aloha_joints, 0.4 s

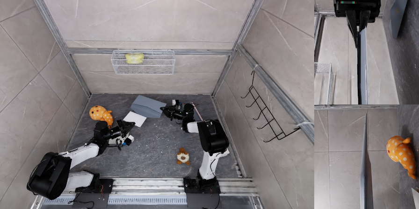R joints 12 108 50 57 -55 90, 420 -81 190, 40 91 -2, -3 0 -100, 5. L joints -16 73 22 43 42 92, 297 98 195, 51 -85 -10, -11 5 -99, 1. Camera -141 -40 894, 65 -1 -76, 0 -100 1
[-0.283, 1.266, 0.379, 0.742, 0.738, 1.608, 0.01, 0.208, 1.886, 0.866, 1.002, -0.961, 1.579, 0.05]

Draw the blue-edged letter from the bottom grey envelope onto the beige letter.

[-0.204, 1.059, 0.312, 0.426, 0.674, 1.572, 0.01, 0.208, 1.886, 0.866, 1.002, -0.961, 1.579, 0.00]
